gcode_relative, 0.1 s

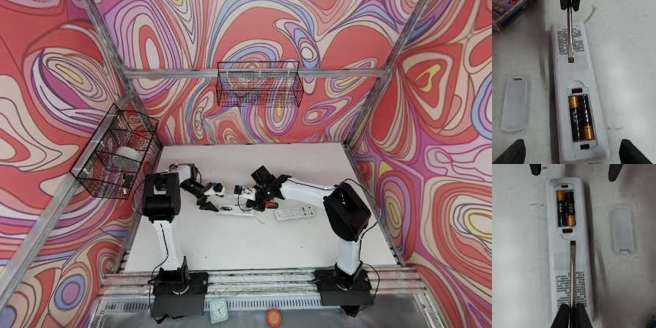R 296 44 73, 9 54 -84, 99 -16 0, 4. L 321 183 51, -19 -72 -67, -98 21 5, 72. Camera -141 57 891, 64 -1 -77, -2 -100 -1

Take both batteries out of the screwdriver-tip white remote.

T1 G91 G1 X0.0 Y0.0 Z0.0 A0.0 B0.0 C-0.2 S0.0
T2 G91 G1 X-1.8 Y0.9 Z-3.2 A-0.5 B0.2 C0.1 S73.0
